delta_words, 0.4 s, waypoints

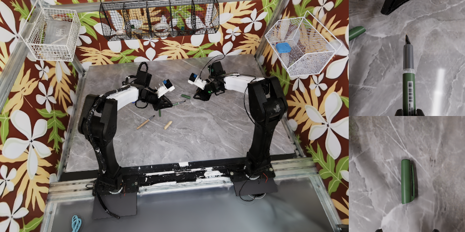R 104 798 606, -55 79 26, 43 0 91, 42. L -40 763 518, 77 64 8, 33 -28 -90, 10. Camera 857, -2 86 51, 100 2 0

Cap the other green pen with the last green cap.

R left 41 down 22 away 21 tipaway 0 open 1 L close 10
